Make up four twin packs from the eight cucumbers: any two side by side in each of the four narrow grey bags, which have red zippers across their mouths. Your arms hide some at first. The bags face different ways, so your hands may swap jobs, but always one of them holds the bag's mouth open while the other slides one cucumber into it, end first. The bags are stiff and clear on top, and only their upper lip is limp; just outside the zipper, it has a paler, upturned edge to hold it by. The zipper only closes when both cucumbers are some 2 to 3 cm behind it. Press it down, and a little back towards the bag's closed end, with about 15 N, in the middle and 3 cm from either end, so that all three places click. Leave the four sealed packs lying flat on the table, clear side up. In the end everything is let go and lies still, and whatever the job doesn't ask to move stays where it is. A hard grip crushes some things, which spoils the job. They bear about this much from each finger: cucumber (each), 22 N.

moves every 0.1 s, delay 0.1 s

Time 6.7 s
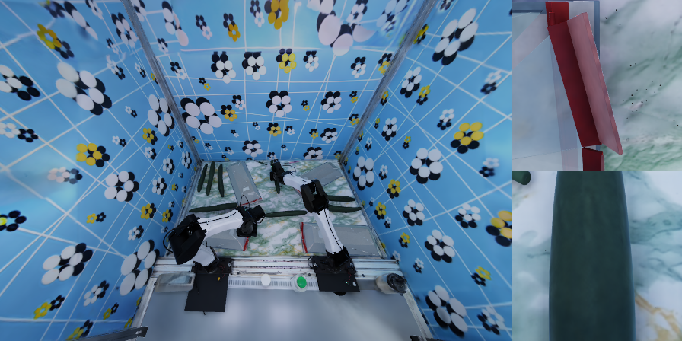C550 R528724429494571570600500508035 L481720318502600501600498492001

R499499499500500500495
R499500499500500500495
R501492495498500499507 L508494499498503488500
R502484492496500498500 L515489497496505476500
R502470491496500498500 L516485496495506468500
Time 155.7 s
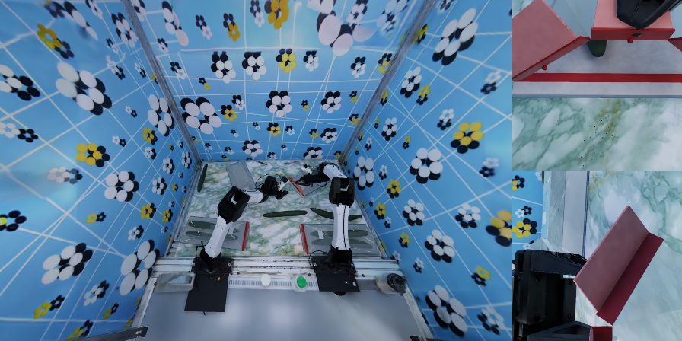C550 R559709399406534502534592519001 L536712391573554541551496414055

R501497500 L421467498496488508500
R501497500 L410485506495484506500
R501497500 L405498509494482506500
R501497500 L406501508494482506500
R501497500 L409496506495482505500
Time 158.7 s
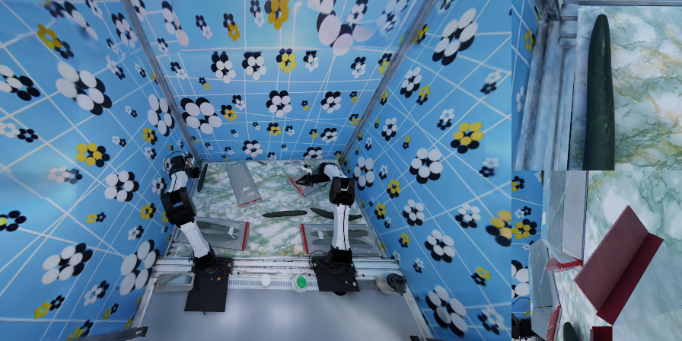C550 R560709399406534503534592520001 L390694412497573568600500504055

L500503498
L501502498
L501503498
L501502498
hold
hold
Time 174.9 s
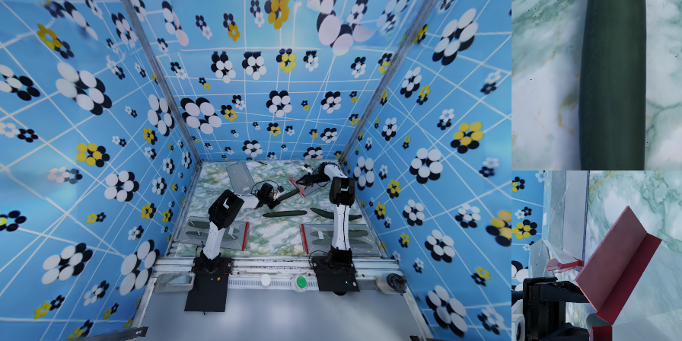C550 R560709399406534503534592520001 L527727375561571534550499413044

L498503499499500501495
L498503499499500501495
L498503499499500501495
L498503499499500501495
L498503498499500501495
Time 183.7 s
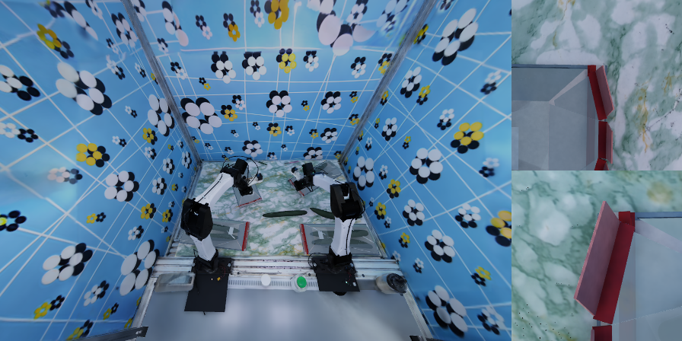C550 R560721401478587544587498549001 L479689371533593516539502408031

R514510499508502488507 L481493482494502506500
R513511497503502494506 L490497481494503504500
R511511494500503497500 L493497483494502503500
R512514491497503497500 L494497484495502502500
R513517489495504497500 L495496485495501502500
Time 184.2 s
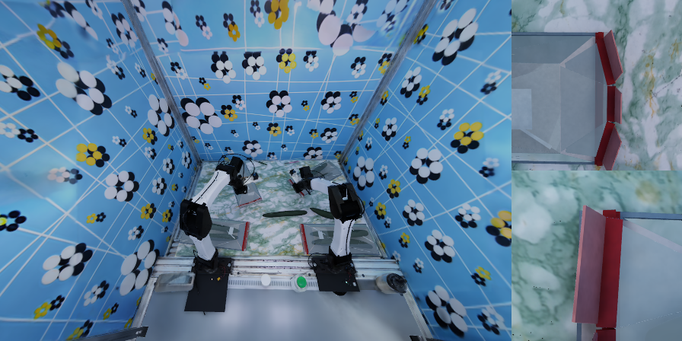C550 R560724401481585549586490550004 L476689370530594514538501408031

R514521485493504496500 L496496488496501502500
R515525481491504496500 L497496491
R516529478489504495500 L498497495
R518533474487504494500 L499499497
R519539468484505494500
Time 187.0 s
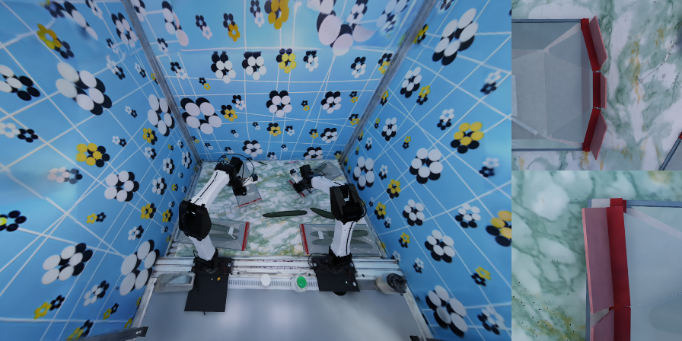C550 R560715400481588544585493551009 L475687367529595510537499407031

R503486536505505498495
R499506537503505498495
R500526523500505498500
R503530514499505498500
R503525507501504499500
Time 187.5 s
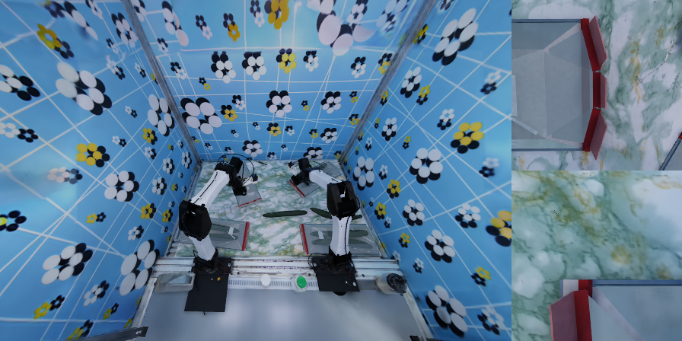C550 R558718410482587547586491551000 L475687367529595510537499407031

R503523505502504499500
R505523501500504499500
R506524497498505498500
R508522495497505498500
R508520495497505498500
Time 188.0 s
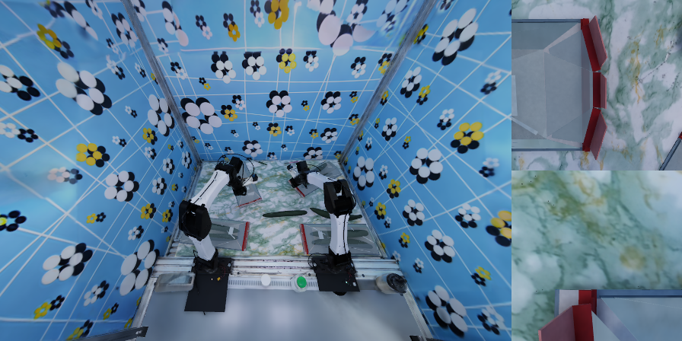C550 R557724410482587547585490551000 L475687367529595510537499407031

R510520493496505498500
R511522492494505497500
R512526488492506496500
R514530485491506496500
R516537479488506495500
R518543473485506494500
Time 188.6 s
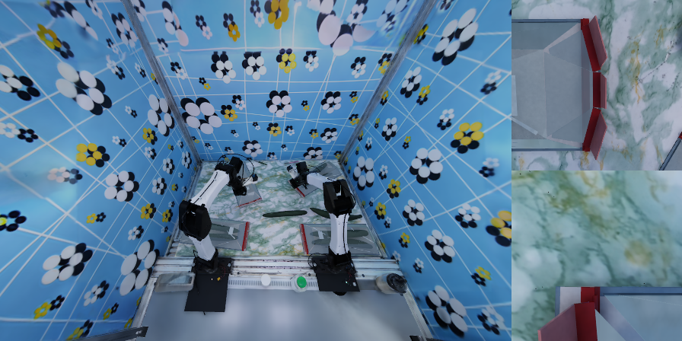C550 R558724410482586547585490551000 L475687367529595510537499407031

R522554463480507492500
R526564453476507491500
R532579436468508488500
R539594419461508486500
R537593419461508486500
R535591421462508486500
R535590421462508486500
R535590421462508486500
R535590421462508486500
R535590421462508486500
R535590421462508486500
R535590421462508486500
R524563447474507491500
R514537472486506495500
R506519487493504498500
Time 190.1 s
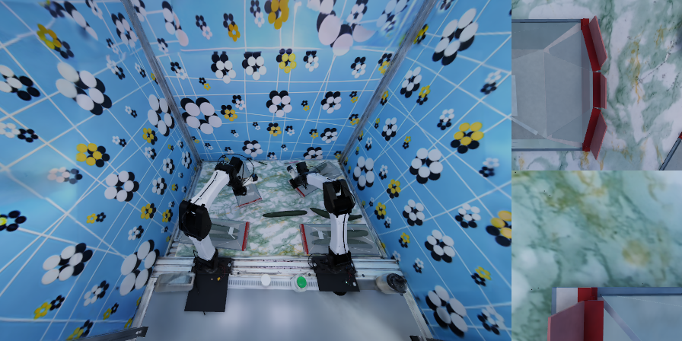C550 R558725410482586547585490551000 L475687367529595510537499407031

R501504501500503501500
R504494499499503500500
R505484497498504499500
R512482486499503500500
R519480476502503500500
R527481462503503500500
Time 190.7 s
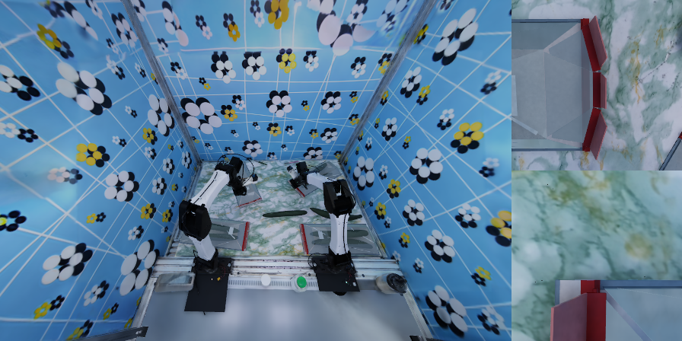C550 R558724407483587545585490551000 L475687367529595510537499407031

R531483456503502500500
R534486460504503500500
R533488464505504500500
R524498477504504500500
R516506490504504501500
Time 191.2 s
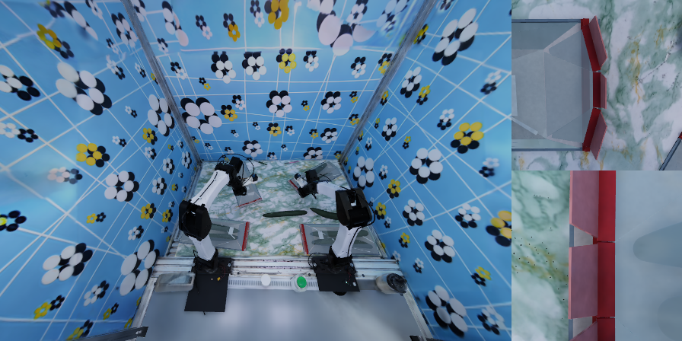C550 R569722388483588545586490551000 L475687367529595510537499407031

R509510499503503501500
R508512498501503500500
R508512497499503500500
R509515495498504499500
R510517491496504499500
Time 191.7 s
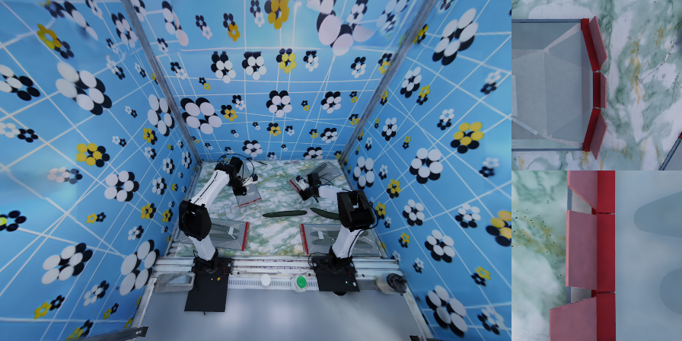C550 R569724388483586547585489551000 L475687367529595510537499407031

R512519488494505498500
R513520485492505498500
R513523483491505497500
R515527478489505497500
R517531474487506496500
R519538467483506495500
R521544460480506494500
R524553448475507492500
R528561437470507491500
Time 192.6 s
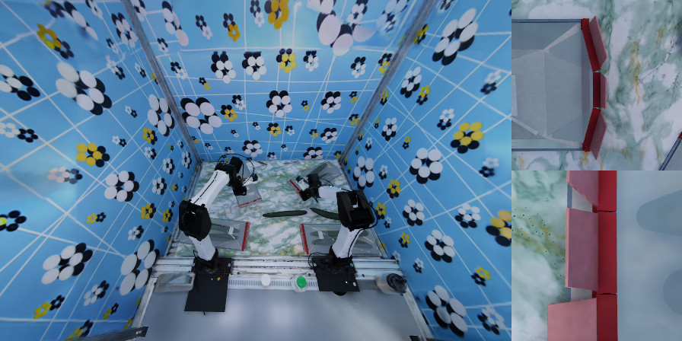C550 R569725388482586547585490551000 L475687367529595510537499407031

R528561438470507491500
R527560438471507491500
R527560438471507490500
R527559438471507490500
R527558440471507490500
R527558440471507490500
R527558440471507490500
R527560438471507490500
R521543457480506493500
R515526477489506496500
R510516487493504498500
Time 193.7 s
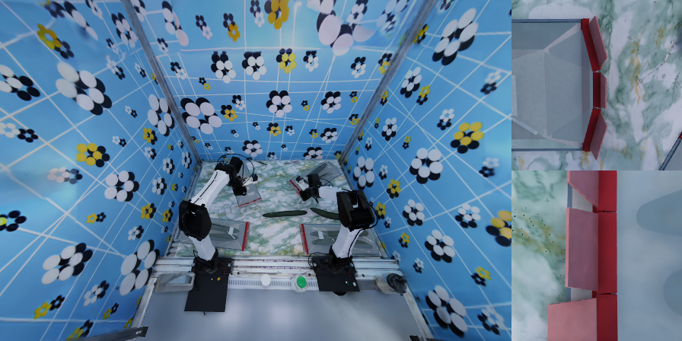C550 R569725388482586548585490551000 L475687367529595510537499407031

R506506495497503500500
R507496487493504499512
R509484481490504498512
R508466477488504499528
R506448478490505501519
R500429483494505503510
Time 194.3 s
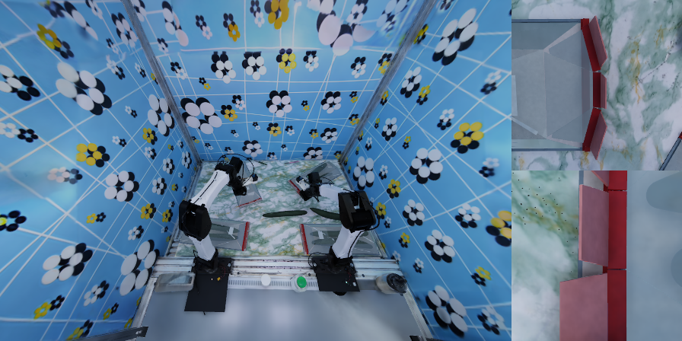C550 R569718384482590540585494552030 L475687367529595510537499407031

R495422483494505506500
R494428490498505506500
R494438497501504506500
R497464495500504504500
R501483493498504502500
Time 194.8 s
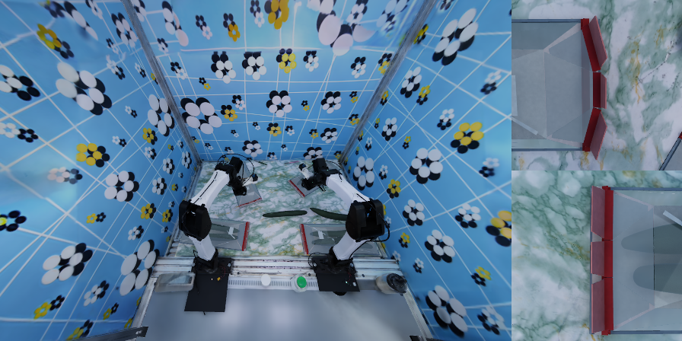C550 R566692386477587544586497551030 L475687367529595510537499407031

R503493491497504501500
R503493493498504501500
R503492496500504501500
R503491498501504501500
R502491499501504501500
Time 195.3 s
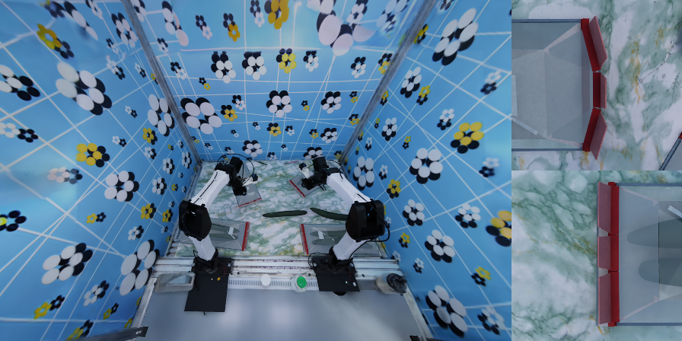C550 R566692384477588542587499550030 L475687367529595510537499407031

R502492499501503501500
R502495500
R502498501
R502500501
R502500501
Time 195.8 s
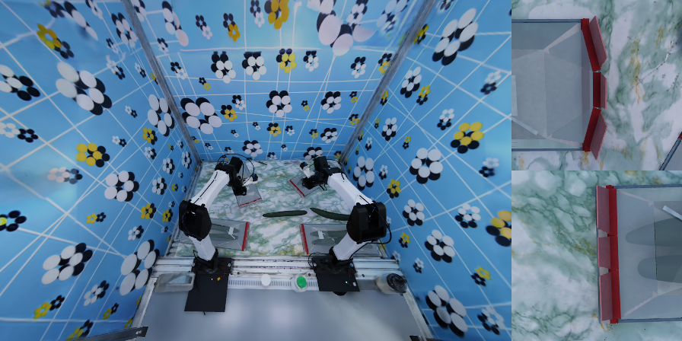C550 R567690384477588543588499548030 L475687367529595510537499407031

R502501501
R502501501
R490499490503485502526
R479497478505470505526
R472497465506459507514
R470500458506455509500
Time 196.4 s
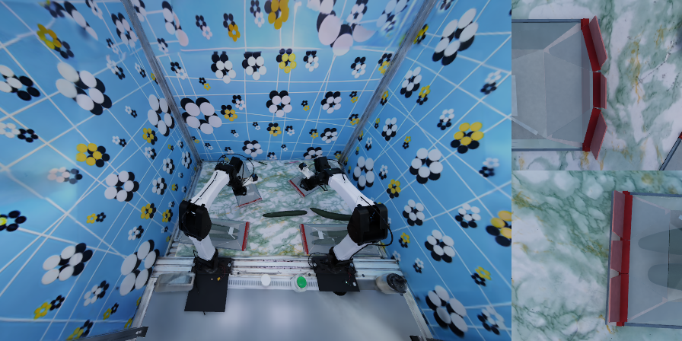C550 R562687379464584540574499567056 L475687367529595510537499407031

R472506454505455509500
R473510453504455509500
R473512452504455509500
R473511452505455509500
R474513451504456509500
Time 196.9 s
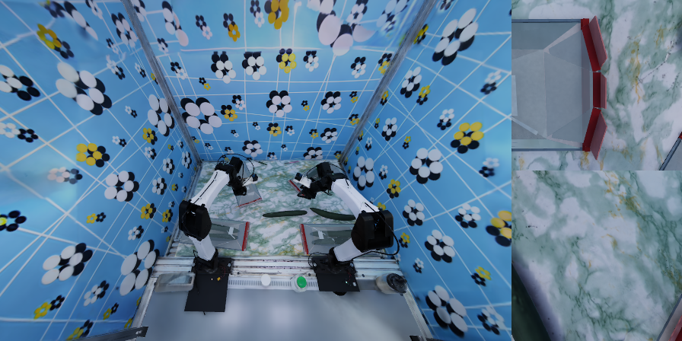C550 R554689365442579521532498595056 L475687367529595510537499407031

R475514451504457510500
R478517457501464509500
R479520462497471507500
R484519471495481505500
R490516478494488504500
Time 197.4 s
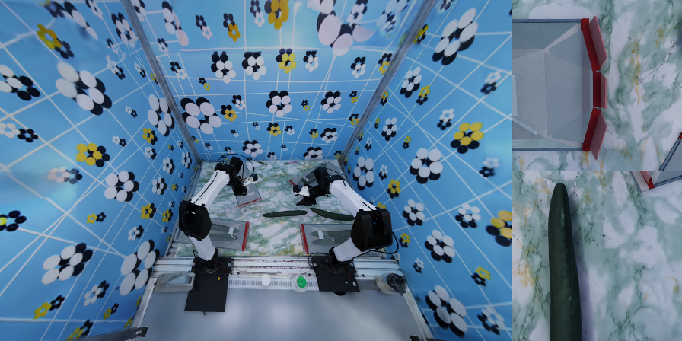C550 R548692356434575505499492600056 L475687367529595510537499407031

R494512483494493504500
R495510486493496503500
R496511486492497503500
R496511486492497503500
R496510488493498502500
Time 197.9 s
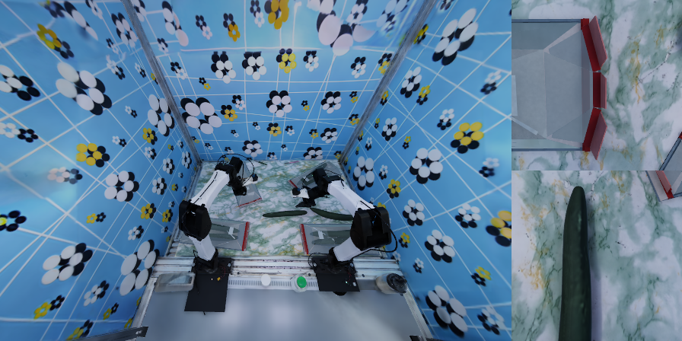C550 R547694353433574500494495600056 L475687367529595510537499407031

R497506492495498502500
R498501496
hold
hold
hold
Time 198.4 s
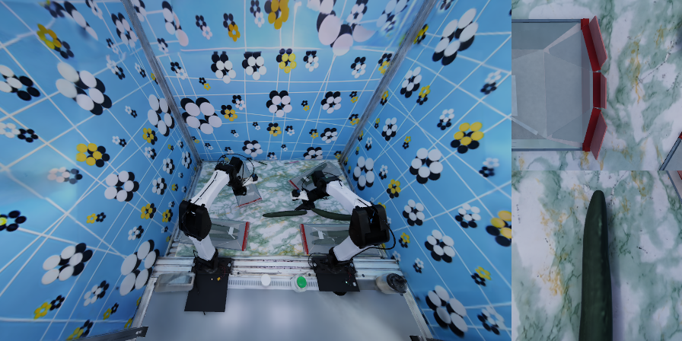C550 R546695351431573496493498600056 L475687367529595510537499407031

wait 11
R494513509504502500500 L509515512505499498495
R488526518508503501500 L519530524509498496495
R483541516507503501500 L525556522507498496500
R481550511505502501500 L529572517504499498500
R483548508504502500500 L522569511501500499500
